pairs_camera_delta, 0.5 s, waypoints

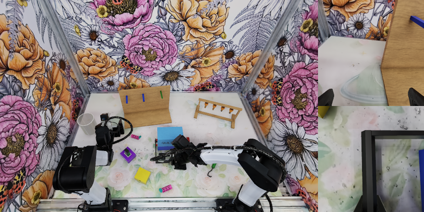R 62 298 880, -49 45 75, -1 -86 51, 13. L -261 90 920, -7 -58 81, 99 -11 0, 93. Camera 880, 0 -65 -76

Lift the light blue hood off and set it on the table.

R: position x=+18 y=-2 z=-16 rotation rx=-1.8 ry=+1.3 rz=-1.2 grip=+39 | L: position x=+0 y=+0 z=+0
